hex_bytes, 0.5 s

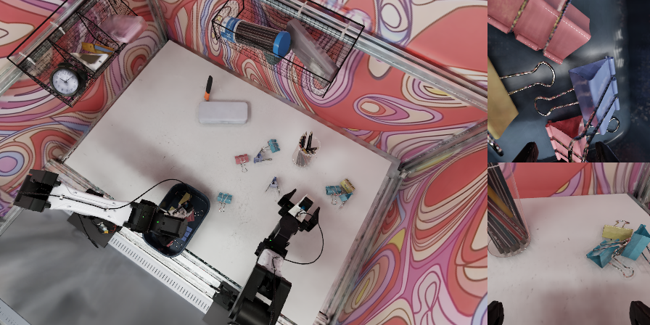R 214 965 164, 60 34 72, 77 -1 -64, 94. L -257 993 62, 7 99 -12, 68 -14 -72, 42. Camera 1037, 0 95 30, 100 0 0

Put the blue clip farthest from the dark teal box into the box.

8DA7CF7A28C56F66E45FC7FF7FE67F8117F77FC8A1
